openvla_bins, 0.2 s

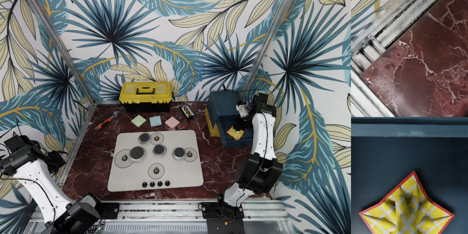R 339 51 815, -2 29 96, 99 -9 5, 51. L -520 215 665, -29 37 88, 68 -57 46, 52. Camera 888, 1 -62 -78

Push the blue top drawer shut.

129 125 103 143 127 128 141 128 128 128 128 128 128 142
